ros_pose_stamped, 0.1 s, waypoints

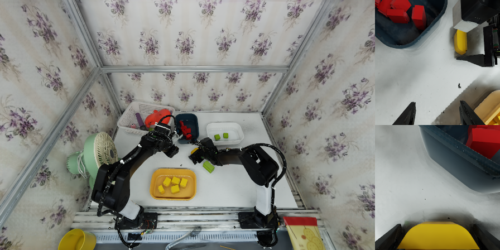R 378 4 14, 50 51 -70, 71 -70 0, 85. L 338 132 127, 35 -36 -86, -71 -70 0, 50. Camera -123 64 889, 64 -1 -77, -1 -100 1
right_pose: {position: {x: 0.3777, y: 0.0040, z: 0.0136}, orientation: {x: -0.851, y: -0.356, z: -0.356, w: 0.148}}
right_gripper: {position: 0.0846}
left_pose: {position: {x: 0.3376, y: 0.1319, z: 0.1269}, orientation: {x: 0.890, y: -0.373, z: 0.240, w: 0.100}}
left_gripper: {position: 0.0502}

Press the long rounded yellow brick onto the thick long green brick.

right_pose: {position: {x: 0.3765, y: 0.0021, z: 0.0121}, orientation: {x: -0.857, y: -0.350, z: -0.349, w: 0.148}}
right_gripper: {position: 0.0852}
left_pose: {position: {x: 0.3378, y: 0.1320, z: 0.1265}, orientation: {x: 0.893, y: -0.367, z: 0.241, w: 0.097}}
left_gripper: {position: 0.0505}
